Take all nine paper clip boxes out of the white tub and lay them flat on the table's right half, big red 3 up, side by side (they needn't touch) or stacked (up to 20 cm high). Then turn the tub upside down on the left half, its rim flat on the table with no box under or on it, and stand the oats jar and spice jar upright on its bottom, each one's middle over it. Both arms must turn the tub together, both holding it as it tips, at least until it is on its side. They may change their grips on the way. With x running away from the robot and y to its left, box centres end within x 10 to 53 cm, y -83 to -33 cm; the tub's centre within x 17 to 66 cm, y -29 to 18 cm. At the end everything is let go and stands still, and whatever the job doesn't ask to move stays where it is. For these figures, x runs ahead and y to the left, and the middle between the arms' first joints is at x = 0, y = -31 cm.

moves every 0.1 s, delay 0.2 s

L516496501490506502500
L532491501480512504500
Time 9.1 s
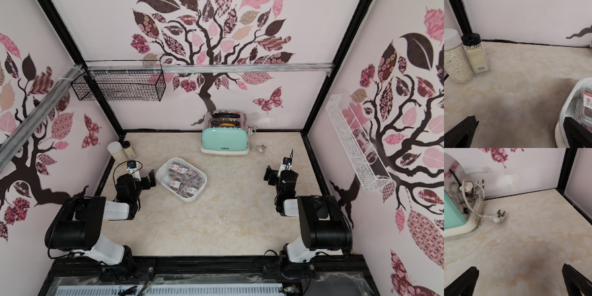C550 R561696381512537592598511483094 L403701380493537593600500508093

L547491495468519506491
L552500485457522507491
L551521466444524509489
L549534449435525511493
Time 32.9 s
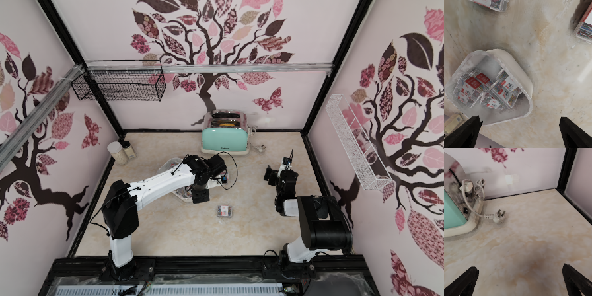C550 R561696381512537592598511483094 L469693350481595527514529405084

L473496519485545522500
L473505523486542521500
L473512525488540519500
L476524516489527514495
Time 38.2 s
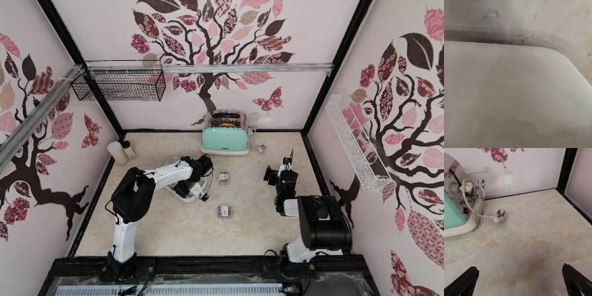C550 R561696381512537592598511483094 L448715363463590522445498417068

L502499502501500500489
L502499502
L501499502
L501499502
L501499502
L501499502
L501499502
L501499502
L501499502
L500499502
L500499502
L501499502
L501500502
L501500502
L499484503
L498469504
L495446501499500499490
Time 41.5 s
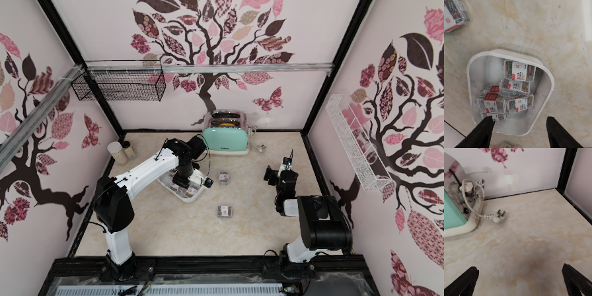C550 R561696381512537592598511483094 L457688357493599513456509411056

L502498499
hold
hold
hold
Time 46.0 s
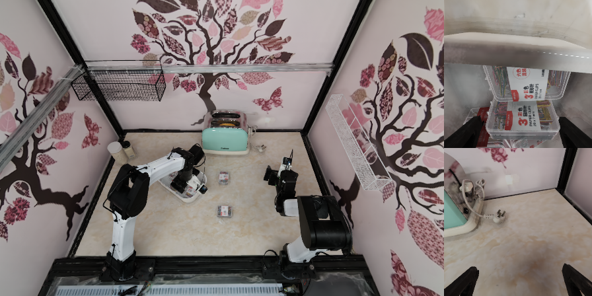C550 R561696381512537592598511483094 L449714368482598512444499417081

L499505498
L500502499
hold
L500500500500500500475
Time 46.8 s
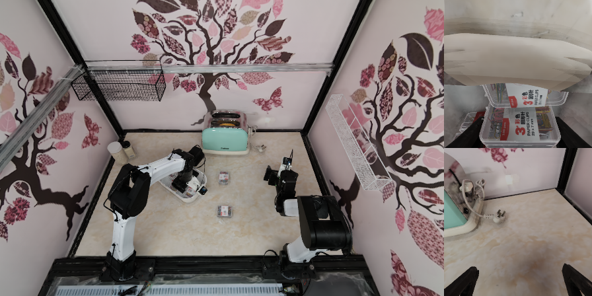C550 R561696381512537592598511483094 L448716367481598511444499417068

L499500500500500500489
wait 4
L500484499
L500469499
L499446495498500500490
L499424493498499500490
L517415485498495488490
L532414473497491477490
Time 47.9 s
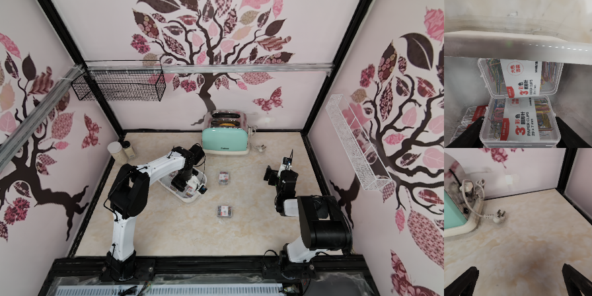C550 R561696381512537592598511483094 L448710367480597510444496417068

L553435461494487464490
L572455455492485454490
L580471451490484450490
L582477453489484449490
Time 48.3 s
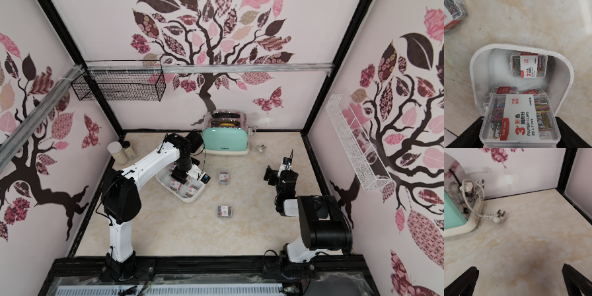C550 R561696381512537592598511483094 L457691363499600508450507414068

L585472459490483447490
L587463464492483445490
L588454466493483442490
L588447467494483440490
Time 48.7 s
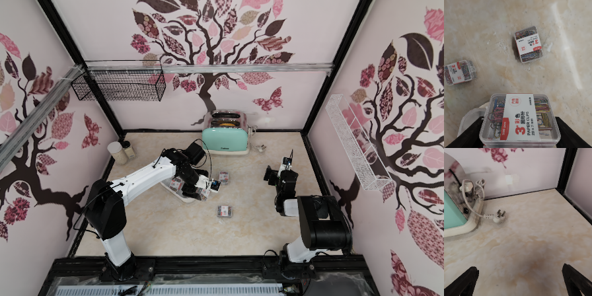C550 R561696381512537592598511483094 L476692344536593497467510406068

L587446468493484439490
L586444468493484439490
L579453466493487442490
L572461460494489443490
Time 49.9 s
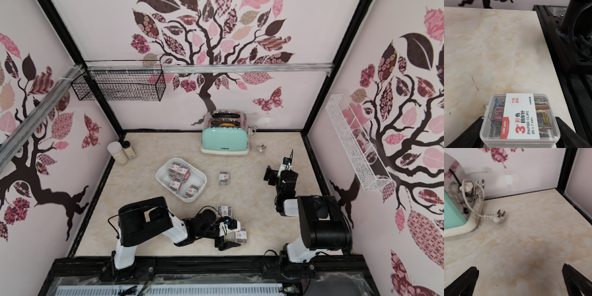C550 R561696381512537592598511483094 L513720308589545498498498400068

L512494506503499491490
L510500505501499493490
L509499504501499495490
L508499505500499497490
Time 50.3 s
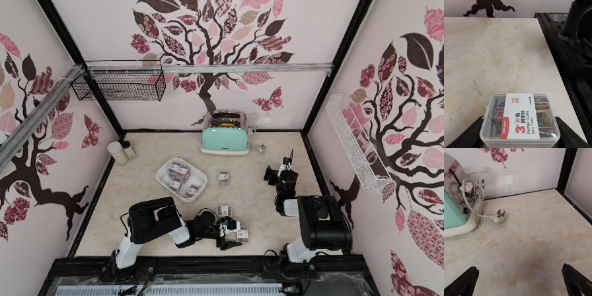C550 R561696381512537592598511483094 L514721309592539499499501400068

L506499504499499498521
L506499503499499499521
L506497503499499498515
L507492504500499497500
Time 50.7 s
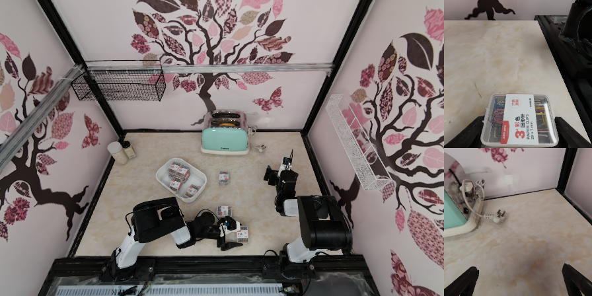C550 R561696381512537592598511483094 L515722309593537499499501400079

L507491505501499496500
L506493503501499497500
L504495501
L502496501
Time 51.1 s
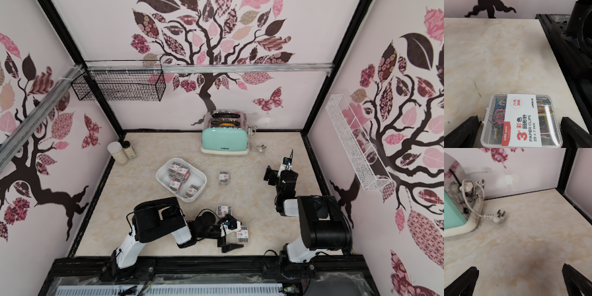C550 R561696381512537592598511483094 L515722310593537500500500400087

L501496501
L501496501
L501497500
L501498500
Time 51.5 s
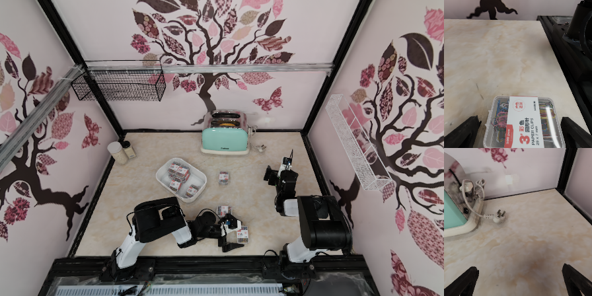C550 R561696381512537592598511483094 L516721310593537501501500400087

hold
hold
hold
L496484500
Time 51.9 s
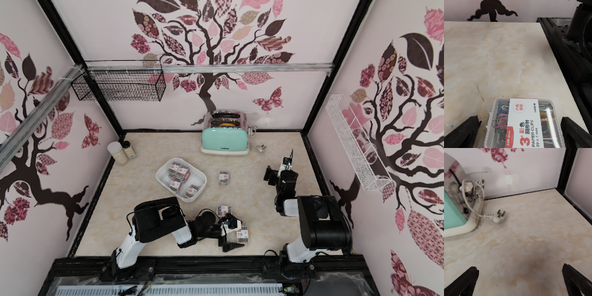C550 R561696381512537592598511483094 L516721310593536501501501400087

L492467500
L480450499498500504500
L470439498495499508500
L451454509490492516500
L434479518484485525500
L421510528480478531494
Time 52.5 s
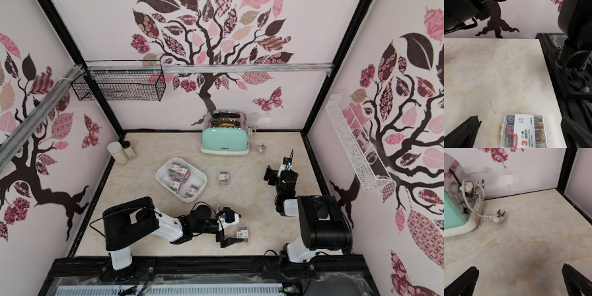C550 R561696381512537592598511483094 L513700312594533504503502400087

L416527533477474534494
L416532535477472534492
L418527536477472532495
L421517536479472529493
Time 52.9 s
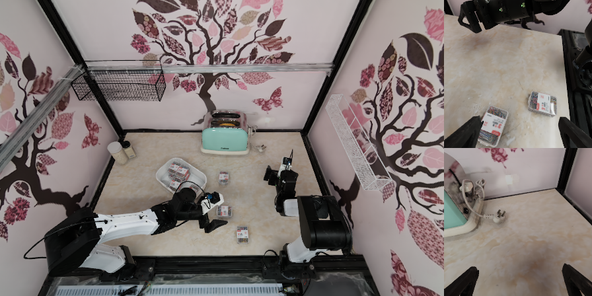C550 R561696381512537592598511483094 L494692325584551519526493404081

L422512535480472528495
L422508533481472527494
L422506533481471527500
L422507534481471526494
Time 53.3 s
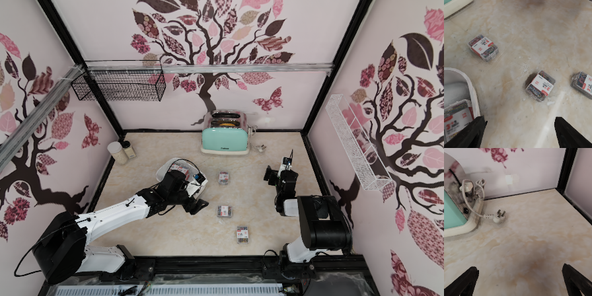C550 R561696381512537592598511483094 L474693342560573532557489419073

L423506535482471525495
L430513536485474521494
L438520537488477517500
L455532520489485512500
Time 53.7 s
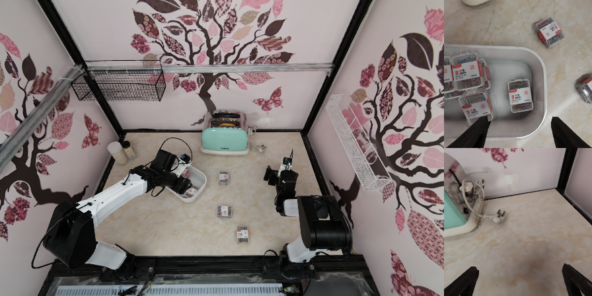C550 R561696381512537592598511483094 L454692361533587538581495442066

L470538505490492508500
L484526495493497504500
L492514493496499502500
L493507493497500501500
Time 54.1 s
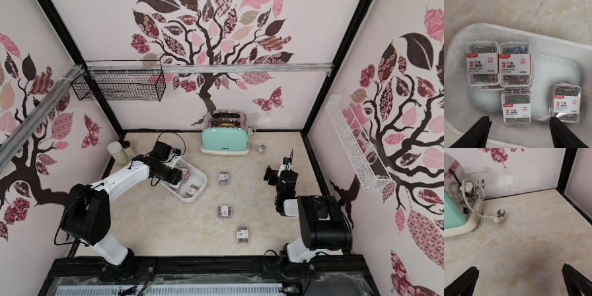C550 R561696381512537592598511483094 L442701371517593534590500456063

L494505493
L494505492497500502500
L495505491497500502500
L495505491497500502500
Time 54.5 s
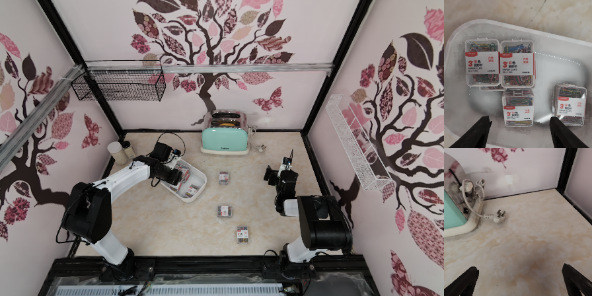C550 R561696381512537592598511483094 L441702372517593534590500457063

L496503493
L497500495
L498499497
L498498498
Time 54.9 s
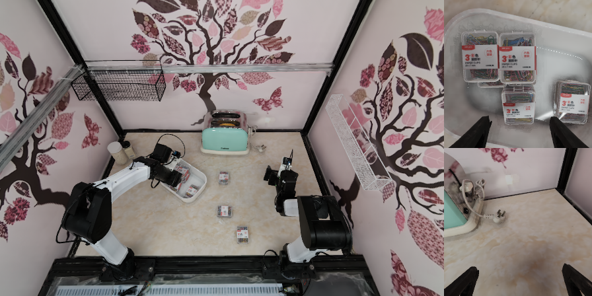C550 R561696381512537592598511483094 L440704370516593532590500457063

L499498499
L500498500
L500497501
L500497501
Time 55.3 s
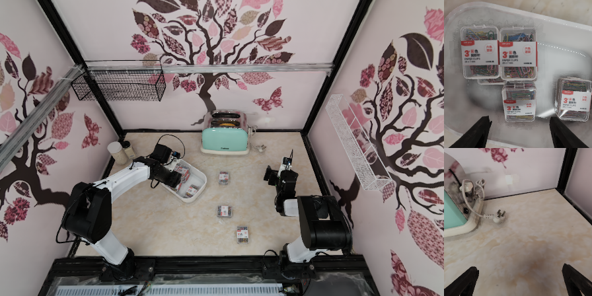C550 R561696381512537592598511483094 L440704369515594531590500457063

L501497501
L501497501
L501497501
L501498501
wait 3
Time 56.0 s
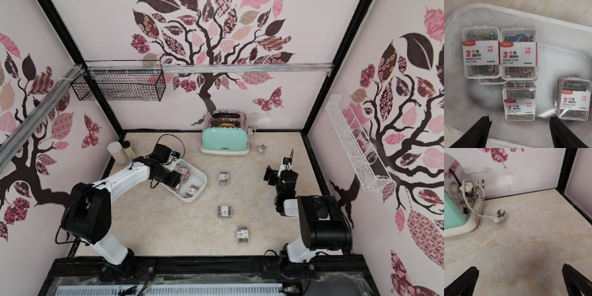C550 R561696381512537592598511483094 L440704369515594531590500457063

L503511503500499499500
L505523505500498499500
L505529506
L504534505
L503533505
L503530505
L503522505
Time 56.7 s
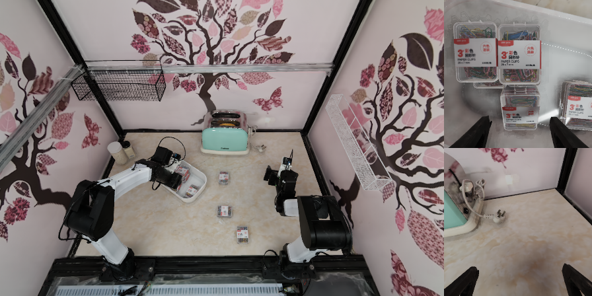C550 R561696381512537592598511483094 L440709370515594532591500458063

L502516504
L502512503
L502512501
L501511499
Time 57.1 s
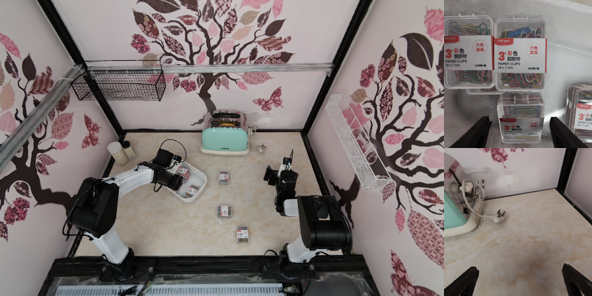C550 R561696381512537592598511483094 L440713371515593533591500458063

L500508498
L501502499
L501502498
L500501498
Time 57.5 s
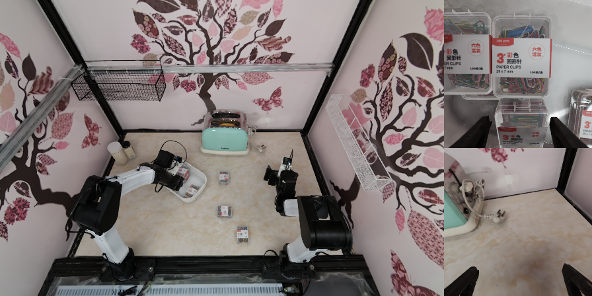C550 R561696381512537592598511483094 L441715372515593532591500459063

L500501498
hold
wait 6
L499501499499500501473
L499501499499500501473
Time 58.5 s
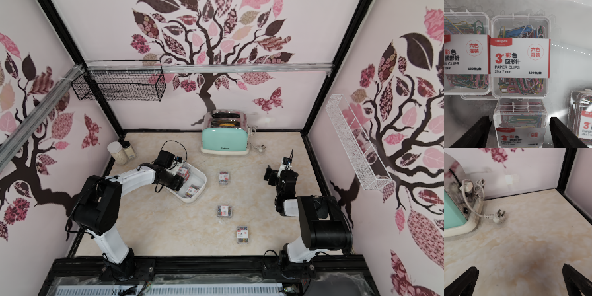C550 R561696381512537592598511483094 L441715372515593532591500459063

L500500500500500500486
L500500500500500500489
L500500500500500500489
L500500500500500500489
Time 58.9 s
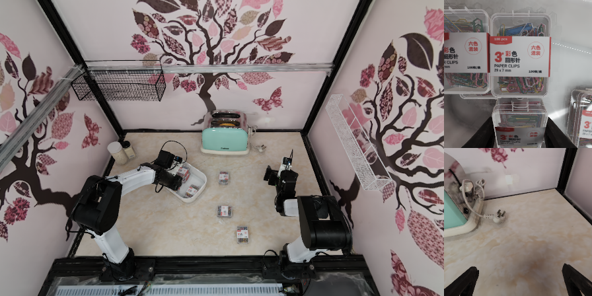C550 R561696381512537592598511483094 L441716371515594532591500459048

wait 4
L502485503
L505469505
L507450505498499501490
L508435505497498501490
L515431495495493501490
L521433483493487502490
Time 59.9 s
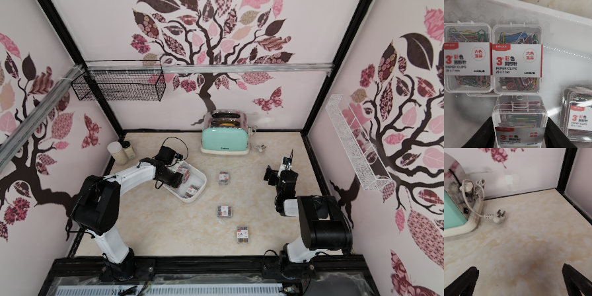C550 R561696381512537592598511483094 L442709372513595529591500459048

L535457461490483502490
L544478446488480502490
L547496436486479502490
L548498436487478502490
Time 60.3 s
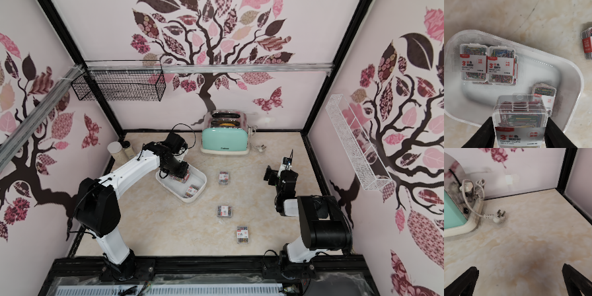C550 R561696381512537592598511483094 L453692368510596525594499466048

L549497441488478502490
L551499443488477502490
L552501443487478502490
L554501442487478501490
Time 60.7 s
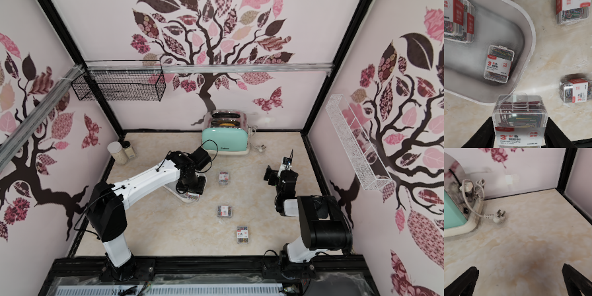C550 R561696381512537592598511483094 L471693347504599511598499478048

L558507445488481499490
L562513448489483497490
L551535462492488496490
L539552475495492495490
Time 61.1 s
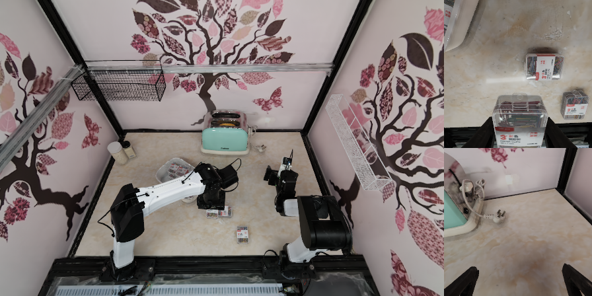C550 R561696381512537592598511483094 L491696329501600501600499492048

L520555487497495497490
L509552496499496498490
L505535499499498498490
L502522498499499499490
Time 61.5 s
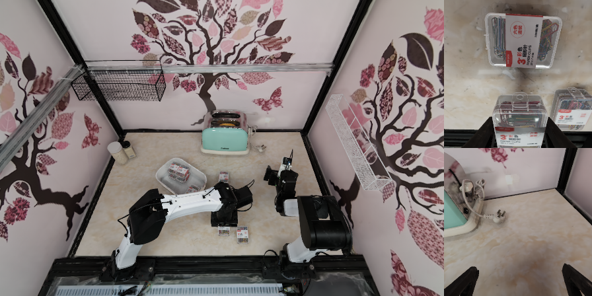C550 R561696381512537592598511483094 L500713319499600494600501497048

L503509500
L503503499
L503503500499499498521
L502503499499499498521
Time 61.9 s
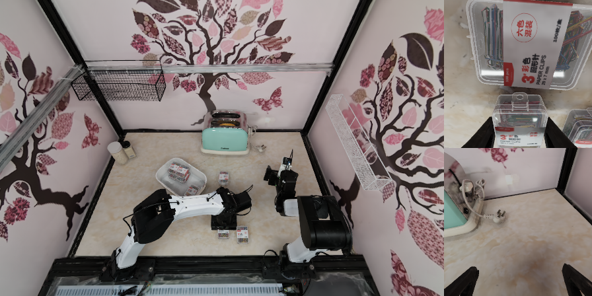C550 R561696381512537592598511483094 L499720319498600494600502498048

L502502499499499498515
L501501498
hold
hold
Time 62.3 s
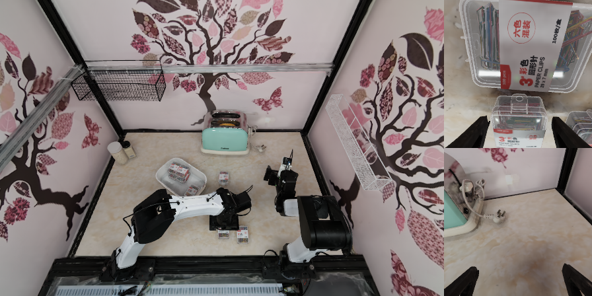C550 R561696381512537592598511483094 L500721319499600494600501498067

hold
hold
hold
hold
